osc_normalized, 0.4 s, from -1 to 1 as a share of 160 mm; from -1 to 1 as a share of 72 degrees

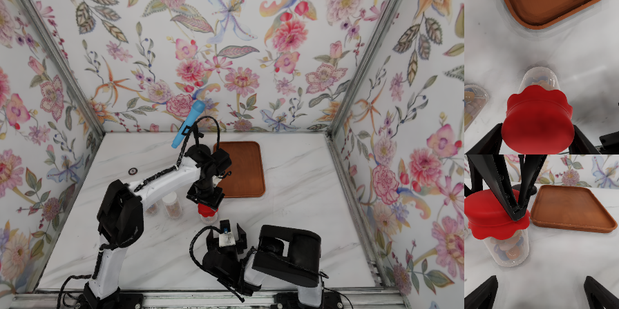R 232 -45 57, 95 12 -28, 13 -99 3, 87. L 300 19 107, -1 0 -100, -40 -92 1, 69. Camera -131 -63 894, 64 -1 -76, -1 -100 0

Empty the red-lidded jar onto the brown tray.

[-0.046, 0.294, -0.064, 0.004, -0.055, 0.026, -0.84, -0.001, 0.002, -0.016, 0.002, 0.002, -0.001, -0.17]
